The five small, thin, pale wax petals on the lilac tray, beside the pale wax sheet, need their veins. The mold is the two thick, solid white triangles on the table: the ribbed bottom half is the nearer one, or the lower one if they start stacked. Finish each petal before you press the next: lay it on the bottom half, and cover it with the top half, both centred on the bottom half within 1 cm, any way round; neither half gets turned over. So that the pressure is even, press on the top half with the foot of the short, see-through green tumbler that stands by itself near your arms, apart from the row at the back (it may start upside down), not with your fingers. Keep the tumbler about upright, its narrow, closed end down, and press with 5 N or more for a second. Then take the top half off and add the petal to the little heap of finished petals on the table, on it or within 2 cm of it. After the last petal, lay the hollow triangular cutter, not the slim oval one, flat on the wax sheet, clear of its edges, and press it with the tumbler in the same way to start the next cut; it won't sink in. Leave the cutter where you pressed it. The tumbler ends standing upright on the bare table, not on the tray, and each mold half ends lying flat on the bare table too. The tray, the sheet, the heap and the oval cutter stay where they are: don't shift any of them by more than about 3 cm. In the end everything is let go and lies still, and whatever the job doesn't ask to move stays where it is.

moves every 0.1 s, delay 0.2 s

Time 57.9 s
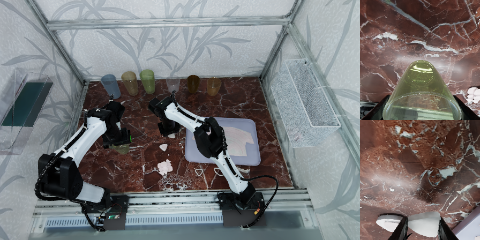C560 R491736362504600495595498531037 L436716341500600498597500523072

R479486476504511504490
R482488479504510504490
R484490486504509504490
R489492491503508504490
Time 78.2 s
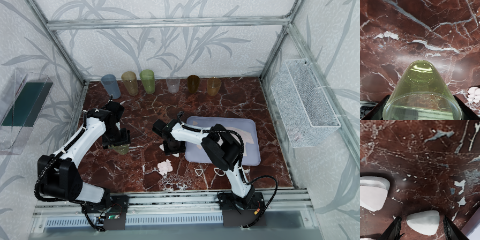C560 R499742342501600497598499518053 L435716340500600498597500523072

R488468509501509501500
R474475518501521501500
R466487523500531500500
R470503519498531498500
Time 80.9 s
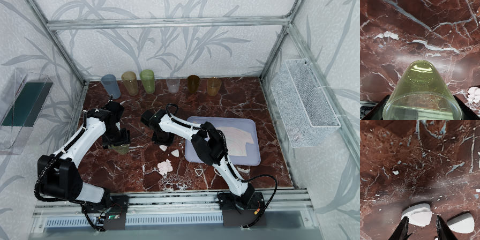C560 R486738351500600498598499480036 L435716340500600498597500523072

hold
R499502499
R497504498
R498506498
R498507498
R499507499
R499507500
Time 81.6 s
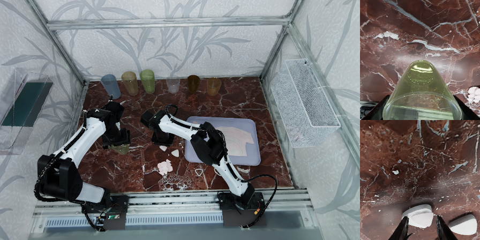C560 R485740351501600498598499480036 L435716340500600498597500523072

R499505501
R499504500
R499504500
R499504500
R499504500
R499504500
R499504500
R500504500
R500504500
R500504500
R500503500
R500504499
R500504500
R500503500500500500482
R500503500500500500482
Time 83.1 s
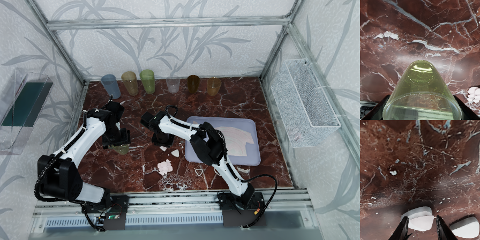C560 R485740351500600498598500480032 L435716340500600498597500523072

R502503500500500499490
R504503499500500498492
R504503499499500498492
R504503499499500498492
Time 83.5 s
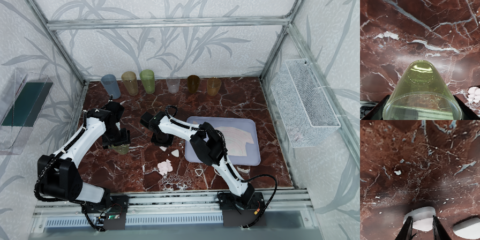C560 R484740351499600498598500480026 L435716340500600498597500523072

R504503499
R504503499
R503503499
R503503499
R504490499
R503477499
R503470495500496499490
R502463490500493499490
R501464478501483500490
R499462468502474502490
R498464462502467503490
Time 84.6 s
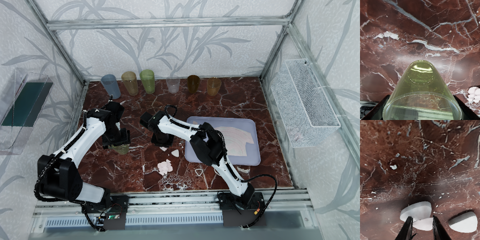C560 R485739346503600495599496487026 L435716340500600498597500523072

R497465461503465504490
R495469465503464506490
R496474465503464506490
R496480474503470506490
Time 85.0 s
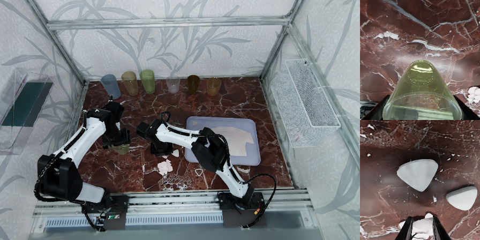C560 R486736333506600495599495516026 L435716340500600498597500523072

R494484482503475506490
R493486494504484507490
R493488501504490507490
R494485505504495507490
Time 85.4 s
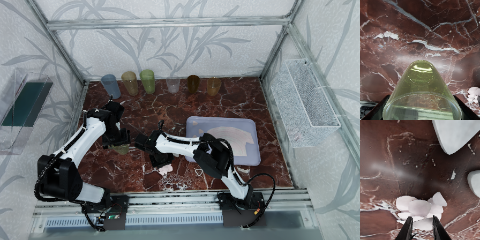C560 R486739324507600495592496540026 L435716340500600498597500523072

R493483507504497507490
R493484507503497506490
R493486506503498505490
R494487506503498505490
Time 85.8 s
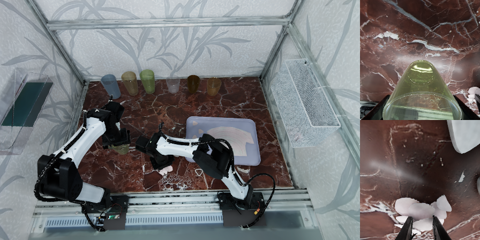C560 R486740324505600495591497542026 L435716340500600498597500523072

R495488505503498505490
R495489505503498504490
R496490505503498504490
R497490505502498503490
